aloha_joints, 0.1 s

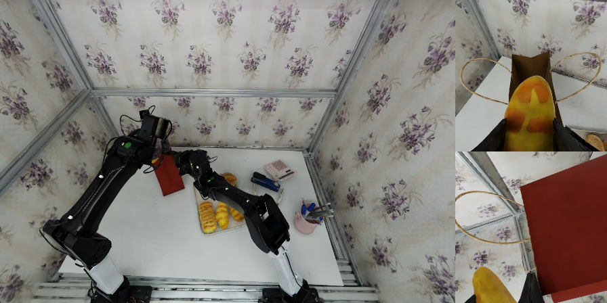R joints 42 125 98 23 -5 108, 462 156 271, 67 74 -5, -26 17 -95, 0. L joints -25 101 119 -60 -36 -27, 441 212 360, 77 31 -55, 35 -94 -3, 41. Camera -87 -67 873, 68 0 -73, 1 -100 1
[-0.431, 1.772, 2.073, -1.049, -0.626, -0.473, 0.43, 0.735, 2.180, 1.718, 0.395, -0.080, 1.888, 0.00]

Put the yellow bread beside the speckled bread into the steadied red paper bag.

[-0.377, 1.868, 2.166, -1.001, -0.565, -0.426, 0.38, 0.733, 2.187, 1.721, 0.368, -0.090, 1.881, 0.00]
